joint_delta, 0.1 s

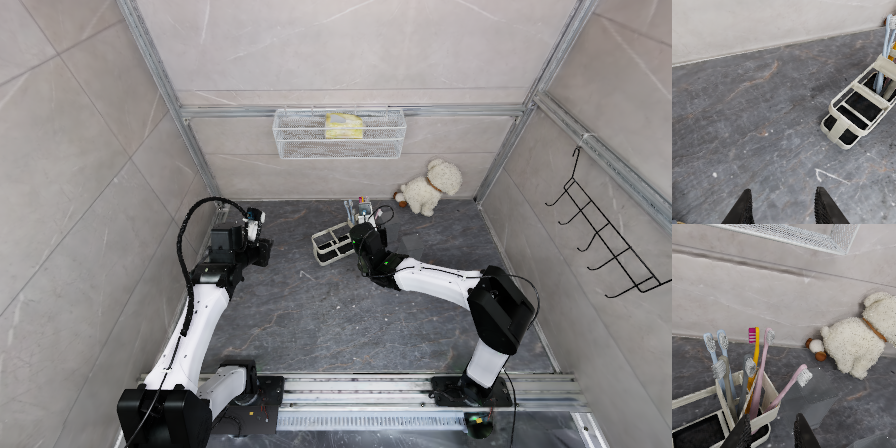R joints 47 102 67 14 51 5, 422 -42 233, 97 -11 -22, -6 -98 19, 27. L joints 0 61 52 -27 11 9, 337 270 243, 79 -20 -57, -25 -97 -1, 33. Camera -135 56 877, 65 1 -76, 0 -100 -1

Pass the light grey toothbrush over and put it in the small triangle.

R474429476436384509501 L500500500500500500501
